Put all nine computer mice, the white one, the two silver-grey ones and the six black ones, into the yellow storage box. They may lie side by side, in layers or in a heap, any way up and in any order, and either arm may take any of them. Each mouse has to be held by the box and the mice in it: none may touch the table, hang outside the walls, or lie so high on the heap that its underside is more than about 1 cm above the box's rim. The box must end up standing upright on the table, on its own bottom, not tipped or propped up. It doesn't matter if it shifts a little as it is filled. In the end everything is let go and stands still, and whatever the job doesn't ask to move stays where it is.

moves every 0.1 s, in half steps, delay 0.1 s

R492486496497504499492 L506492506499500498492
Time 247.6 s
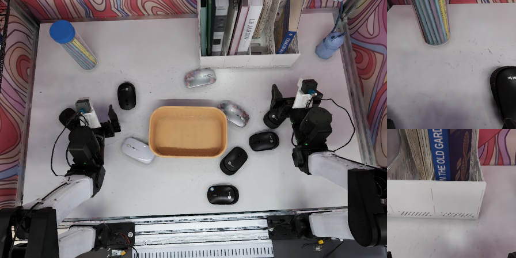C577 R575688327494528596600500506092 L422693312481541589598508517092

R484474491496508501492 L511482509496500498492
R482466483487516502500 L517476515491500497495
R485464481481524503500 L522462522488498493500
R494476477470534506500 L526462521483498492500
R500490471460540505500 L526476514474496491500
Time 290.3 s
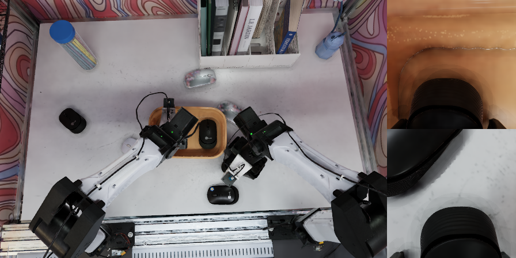C577 R533708267472593477428496569072 L479704293493594535600508499068

R508506487493500493460 L508374480506496498500
R507506488494502494460 L501410480504496502500
R507506488494502494460 L489430476501494504500
R507506488495500496460 L479438476499492506500
R503486493499500498490 L475432481499490503516
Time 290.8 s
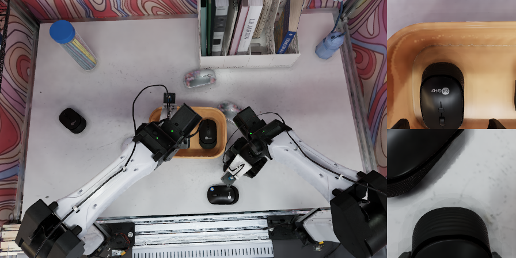C577 R533708267473593476428498570059 L481690291493594534600507499068

R502468499503500501490 L475426488504488499516
R500442500 L470432491504486499509
R496418508508500504490 L467442491504484499500
R488402508509508511490 L458448494504482499500
R487402499506516513490 L453448495506480498500
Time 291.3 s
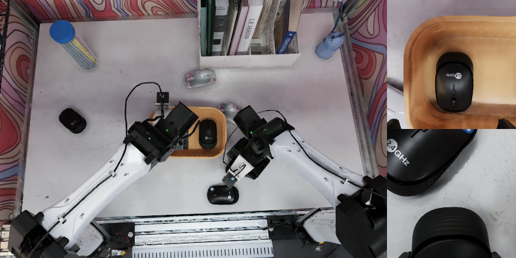C577 R534701266475594475429500570059 L477683289492594533600508503083

R489418491501528509490 L451450499508478497500
R489428491498536508490 L450454500509478499500
R480436499500544507490 L447462499509478499500
R476440507503550508490 L442468500507478500500
R467442512504554509490 L438474498508476502500
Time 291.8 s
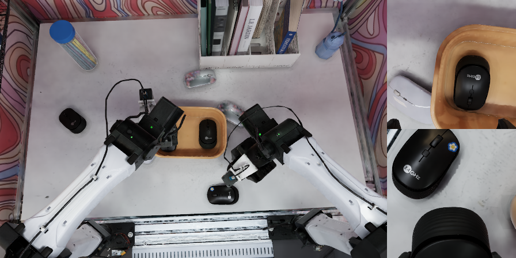C577 R534691264473594479444503583059 L469678290490594534599505514083

R465446516504558509490 L436478497507476503500
R461448521506560508490 L437482496507476503500
R457448526508560509490 L437484499508476502500
R453448531509560511490 L435486500508476502500
R451448538513562513490 L436486502508476502500
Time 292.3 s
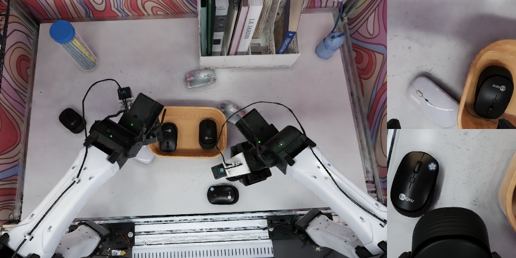C577 R529686262471595485475507596059 L458678290486593533596505526083

R447450543514562514490 L440484507511476502500
R443450545517562515490 L440486507511476502500
R440448547517562515490 L440488507513476501500
R440448550518562517490 L440488507513476501500
R438450551517562518490 L441488508513476501500
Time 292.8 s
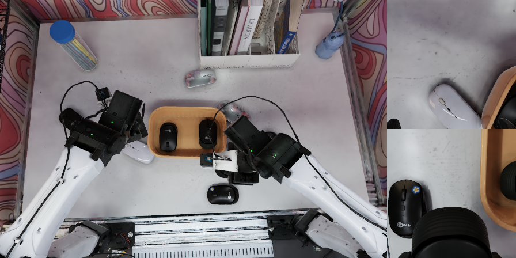C577 R523682264472596497509506599059 L446679291482593532592505539083

R439454553517564518490 L442486510513476501500
R437458554516564516490 L440488511511476502500
R436458555516564516490 L441490508512476504500
R436458555516564516490 L441490508512478504500
R436458555517564518490 L442492507512478504500
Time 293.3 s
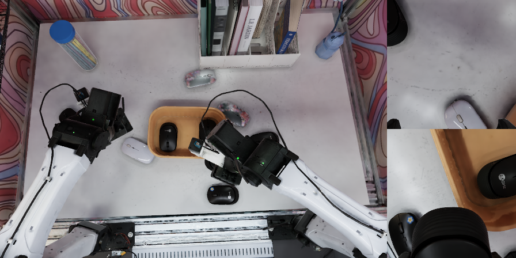C577 R516680267475597509543503590059 L435681292477592531586504552083

R437460554517564518490 L442490510512478504500
R436460552517564518490 L442490510512480504500
R439460553517564518490 L445490511511480505500
R441460552517562518490 L445492511511482505500
R448464549516564516490 L447494511511482505500
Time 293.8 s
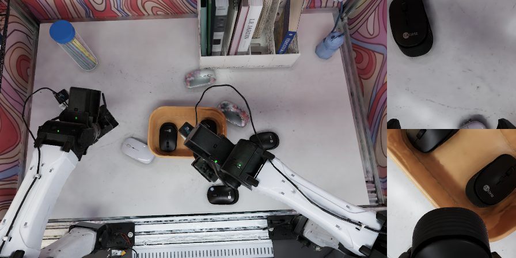C577 R507678272481596519571500570059 L425682294473591531578501563083

R450466548516564516490 L446498509509482506500
R453468545514564514490 L449500510507484507500
R455470544514562514490 L450502512507486507500
R459472544516562513490 L452508511504486507500
R463474542515562512490 L455512511504486507500
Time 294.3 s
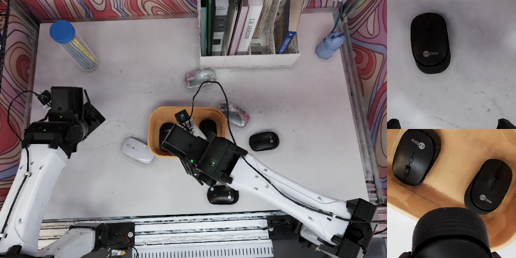C577 R501678276491596527591497541059 L415684296470590531571499571083

R469478540515562512490 L457512512504488507500
R472480540515560512490 L462512511504490507500
R481486539514554510490 L464512512504492507500
R484488537514546510490 L470514513503492505500
R488484532514532510490 L478510510502494506500
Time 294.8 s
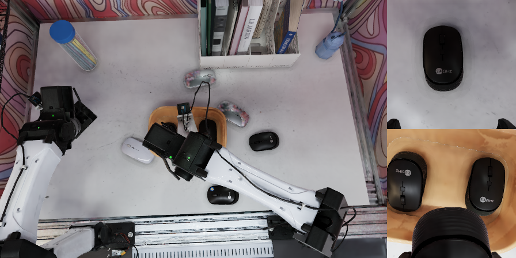C577 R497680279502595530599495509059 L409688297467590530566499575083

R489486531515522512490 L484508508502496506500
R488486532515512512490 L488508508502498506500
R486490533515508512490 L486510507
R488490532514506510490 L487508506
R486496533514504510490 L487506506
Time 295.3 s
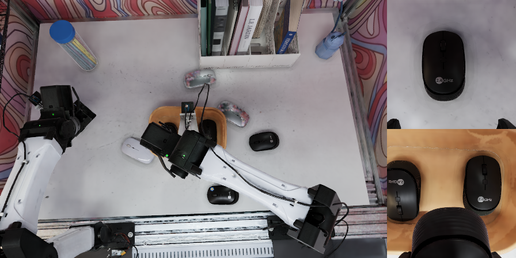C577 R497680280504595530600495501059 L407690299467589530565499576083

R484500534514502510490 L487506509503500505500
R484500534514502510490 L488504508
R483496533514502510490 L491502504
R483492533514502510490 L495498503
R485490532514502510490 L494498502
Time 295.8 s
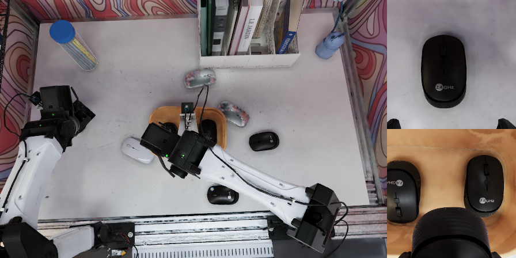C577 R497682280504595531600496501059 L406691300466589531566499575083

R485488532514502510490 L496498501
R487488530514502510490 L496498501
R487490528511502509490 L496498501
R490490521507500507490 L496498501
R492490513506500506490 L496498501
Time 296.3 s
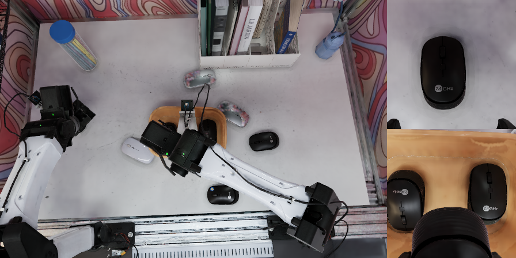C577 R496682283501594534600499499059 L406691300466589531566499575083

R494492506
R496492501
R499494498
R501494497
R501496497
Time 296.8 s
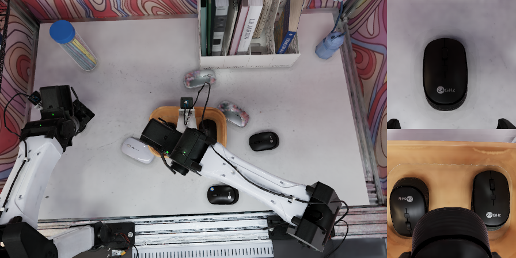C577 R495681284500593536600500500059 L406691300465588531565500576083

R501494497
R501494497
R501496497
R501496497
R502496499
R502496499
R502496499
R501496497
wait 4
R503518505498502497490 L489516502499498498500
R507536510 L480532506497496499500
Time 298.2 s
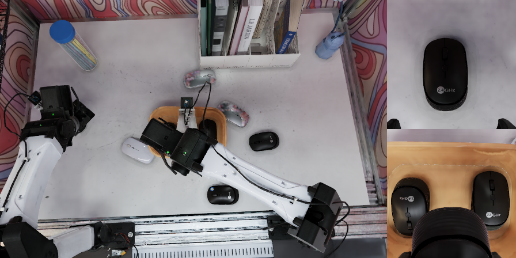C577 R495681284500593536600500500059 L405692300465588531565500576083

R505564518495504496490 L468554514
R502586528495504496490 L464568519497498499500
R493574529 L472556516
R486588529497502499490 L479552519
R482598527 L484548523506504498500
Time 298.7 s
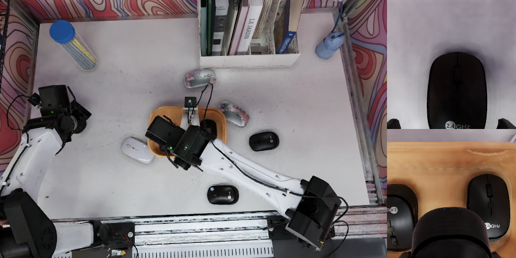C577 R497690287503594535600498497059 L398702302463589526562503579083

R483584521 L491540518506504498500
R486584522497502502490 L494538513503504498500
R483578521 L500530514505504497500
R483572518499502506490 L502524513505504497500
R484570513 L504522507502504496500
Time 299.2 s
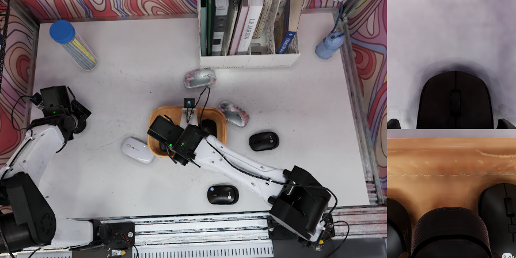C577 R496701291503593536600499496059 L396708306462588529562501579083

R486554507 L506520501
R486542507 L506518498
R491536504 L507516496
R494534502 L507514496
R496534501 L508512494
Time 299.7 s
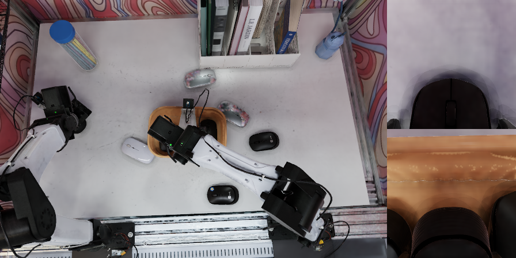C577 R495704292501593537600500496059 L395709307462587530562500578083

R496534501 L508512494
R497530499494498499514 L507512493499502496460
R497516499497498499509 L504508495501502497460
R497502499501500502507 L503504498502502499460
L504506495499500498460
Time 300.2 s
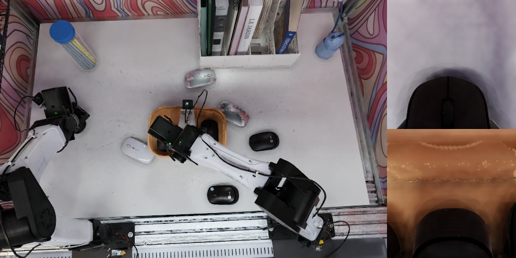C577 R494708292501594535600500496068 L396710307463588531563500578059

L504506495499500498460
L504506495499500498460
L504506495
R497472495501500502500 L504506495
R494446492503502505500 L504506495
R496418491505502504500 L503482498502500499490
R495388489506502506500 L503458501504500499490
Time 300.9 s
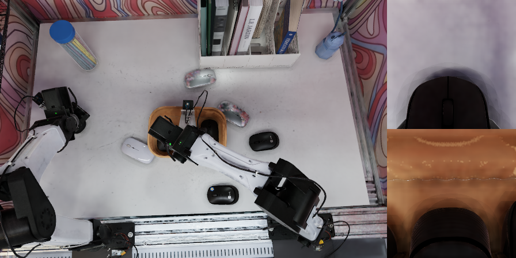C577 R495707291503594534600499495067 L396710307463587531563500577059

R494368487509502506500 L503432501
R499366481508502504500 L504406502
R517388479503508501500 L519390507508502502490
R534408479499514496500 L535388506511506502490
R551428483497524495517 L558406490506512501490
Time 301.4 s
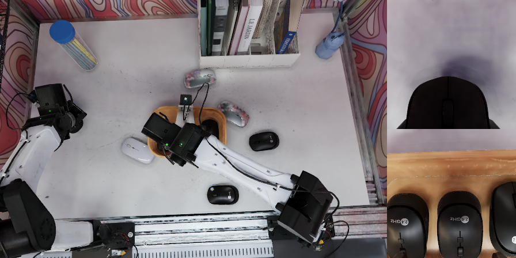C577 R494688289499593536600503494067 L397700306464588532564499577059

R559436485495530496517 L575420483501516502490
R548446489498526497510 L554440488501512502490
R546450493500528500500 L555444489504512502490
R548454497498532501500 L561444491506512501490
R549456498499532503500 L563444490508512502490
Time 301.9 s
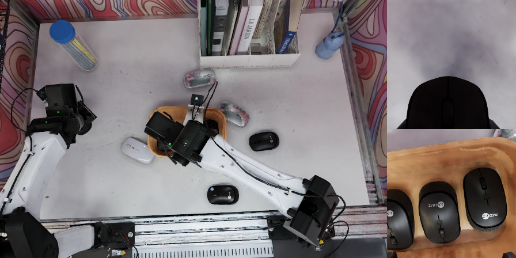C577 R500684286507595531598500480084 L411693302469589533573501568059

R555456497499536503500 L574444489508516502490
R557458496499536503500 L574448485506516501490
R560460493498538504500 L575454483506516501490
R565468493497538502500 L576454481506516501490
R567476489496540501500 L576452481507516503490
